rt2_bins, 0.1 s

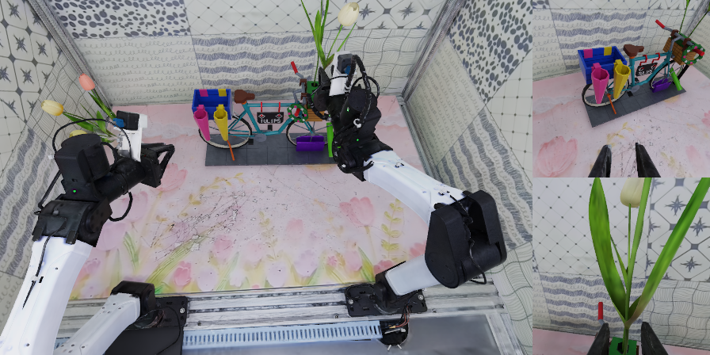R 468 -171 361, 99 13 10, 13 -99 0, 22. L 289 207 320, 79 -47 -39, -45 -88 16, 18. Camera -117 2 858, 51 -2 -86, -5 -100 -1

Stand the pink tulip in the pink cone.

0 126 128 127 128 128 128 191 128 128 128 128 128 128 200
